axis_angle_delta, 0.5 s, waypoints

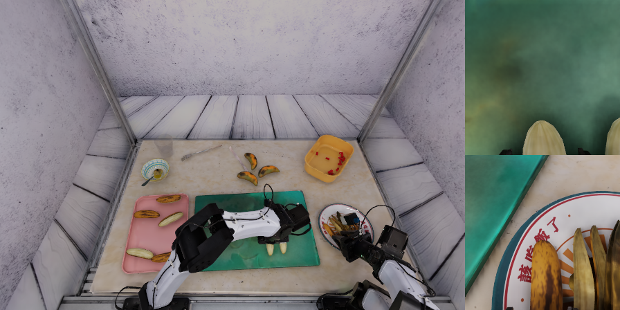R 222 -308 52, 70 34 -63, 42 -91 -2, 30. L 237 -62 28, 30 3 -95, 6 -100 -1, 38. Camera -133 63 888, 66 1 -75, 0 -100 -1

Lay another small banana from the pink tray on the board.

right position: 2.7 3.2 5.0; rotation: -0.80 -0.53 0.28 14.2; gripper: 3.0
left position: 0.0 2.4 5.3; rotation: 0.15 0.28 -0.95 4.8; gripper: 3.9
